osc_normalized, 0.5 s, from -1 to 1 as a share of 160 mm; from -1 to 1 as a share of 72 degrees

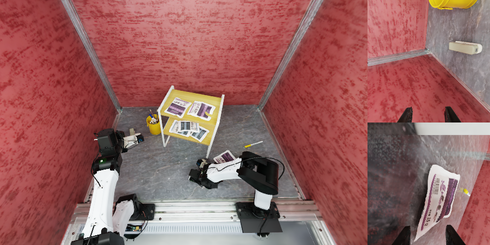R 213 -150 33, 64 -49 -60, 48 -36 80, 34. L 302 368 246, 85 18 -49, -48 -10 -87, 32. Camera -128 53 863, 64 0 -77, -1 -100 -1

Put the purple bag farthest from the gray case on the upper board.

[0.067, -0.050, -0.041, 0.002, 0.002, -0.001, 0.22, 0.000, 0.000, 0.000, 0.000, 0.000, 0.000, 0.27]
